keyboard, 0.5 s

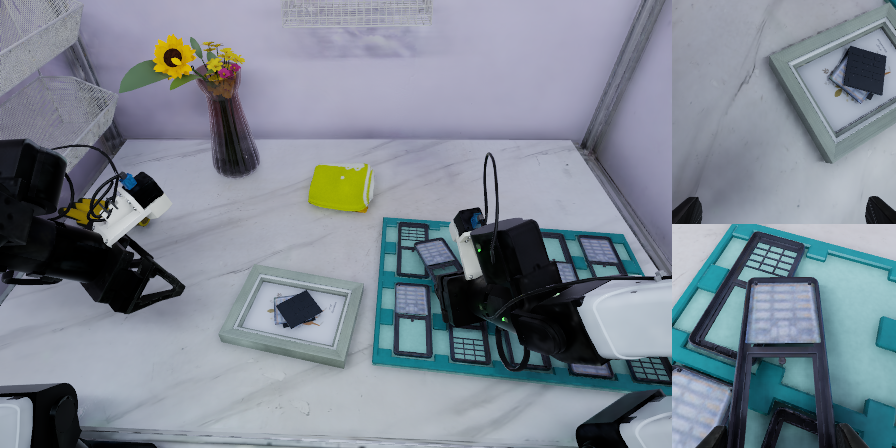R 174 511 408, -16 66 73, 98 -1 22, 53. L -249 429 371, 50 77 40, 72 -11 -69, 85. Camera 558, -2 68 73, 100 2 0

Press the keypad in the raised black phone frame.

R> d11 f11 w17 e7 x13 L> a4 i1 l1
